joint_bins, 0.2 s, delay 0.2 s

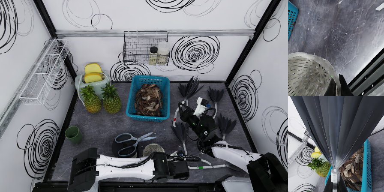R joints 24 75 28 47 -2 50, 369 -131 242, 90 44 -1, 28 -59 -76, 9. L joints -85 96 74 -60 -27 -22, 111 -13 130, 45 -6 -89, -79 -50 -36, 5. Camera -123 60 929, 63 0 -78, -1 -100 0

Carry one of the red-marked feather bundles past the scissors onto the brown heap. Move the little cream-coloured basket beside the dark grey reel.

128 128 128 128 128 128 0 139 129 113 151 129 146 0
